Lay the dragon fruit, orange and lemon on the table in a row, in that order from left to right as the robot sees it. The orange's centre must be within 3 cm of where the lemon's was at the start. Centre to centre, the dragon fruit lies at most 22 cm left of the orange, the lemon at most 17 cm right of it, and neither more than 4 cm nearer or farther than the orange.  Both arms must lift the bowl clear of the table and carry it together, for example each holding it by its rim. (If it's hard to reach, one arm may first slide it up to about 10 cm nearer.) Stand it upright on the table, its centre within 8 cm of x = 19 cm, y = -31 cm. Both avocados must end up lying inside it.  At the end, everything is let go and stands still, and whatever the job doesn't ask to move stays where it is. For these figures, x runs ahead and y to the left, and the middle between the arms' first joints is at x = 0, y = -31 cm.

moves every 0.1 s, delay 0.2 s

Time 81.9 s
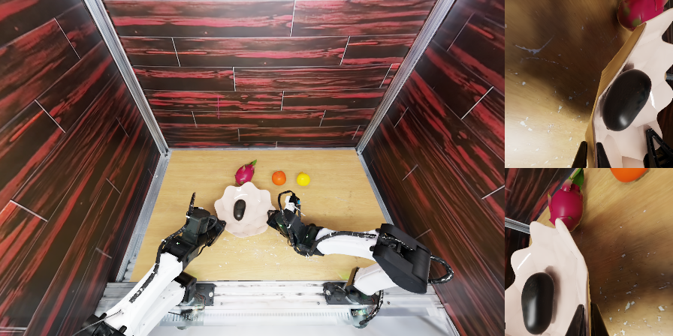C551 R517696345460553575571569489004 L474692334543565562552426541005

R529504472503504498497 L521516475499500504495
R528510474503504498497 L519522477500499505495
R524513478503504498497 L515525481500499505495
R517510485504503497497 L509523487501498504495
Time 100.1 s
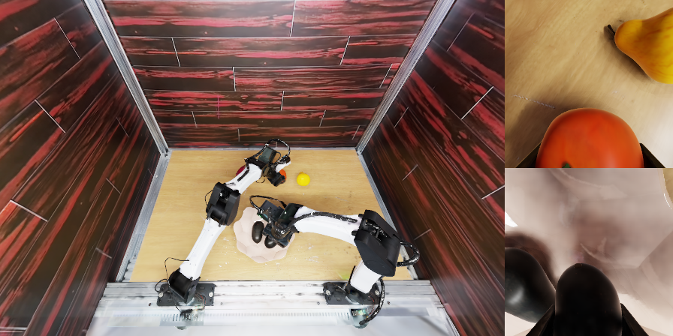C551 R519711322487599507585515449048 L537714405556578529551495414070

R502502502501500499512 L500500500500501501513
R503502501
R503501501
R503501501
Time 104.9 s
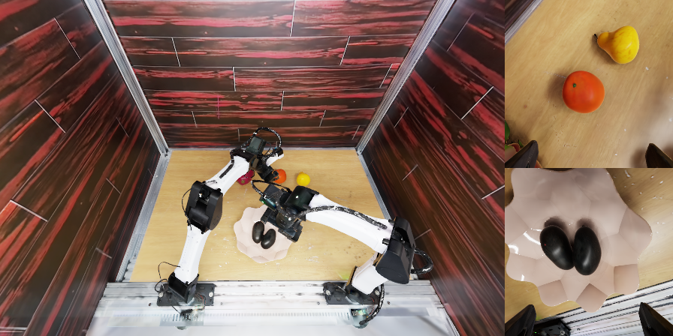C551 R521684321488599508585514449089 L524689394556578528550496413089

hold
hold
hold
hold
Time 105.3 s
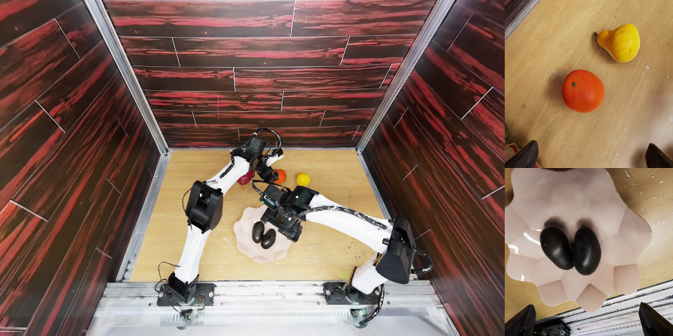C551 R521684321488599508585514449089 L524690394556578528550495413089

hold
hold
hold
hold
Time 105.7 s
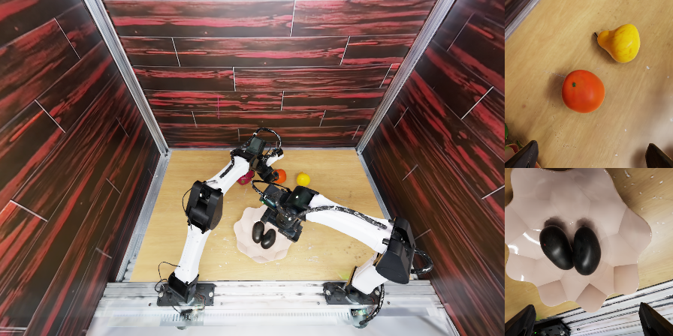C551 R521684321488599507585514449089 L524690394556578528550495413089

hold
hold
hold
hold
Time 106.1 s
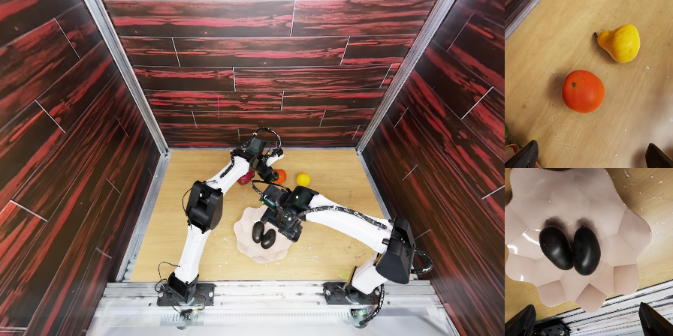C551 R522684321488599507585514449089 L524690394556578528550496413089

done
